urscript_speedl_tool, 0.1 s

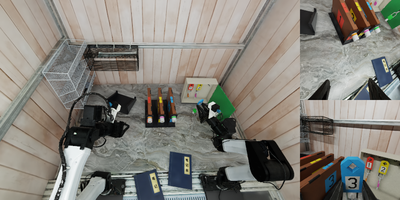R 304 654 483, -45 -11 88, 89 -8 45, 30. L -126 606 322, 49 71 51, 87 -33 -37, 60. Camera 878, 1 78 62, 100 -1 0

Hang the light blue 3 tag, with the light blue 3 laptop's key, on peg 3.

speedl(in_tool([-0.069, 0.089, 0.037, -0.40, -0.10, 0.03]), a=5) # right
rq_move(255) # right
speedl(in_tool([-0.015, -0.071, -0.027, 0.35, 0.22, 0.03]), a=5) # left
rq_move(91) # left
